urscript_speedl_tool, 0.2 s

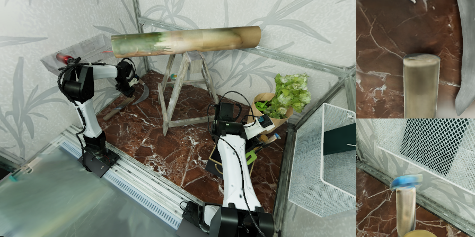R 303 502 297, 93 37 7, 8 -2 -100, 25. L -331 701 766, -9 94 32, 80 26 -54, 49. Camera 782, 0 78 62, 100 0 0

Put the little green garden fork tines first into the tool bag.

speedl(in_tool([-0.128, -0.003, 0.063, -0.01, 0.02, 0.02]), a=5) # right
rq_move(255) # right
speedl(in_tool([-0.014, 0.013, 0.101, 0.00, -0.01, 0.01]), a=5) # left
rq_move(123) # left
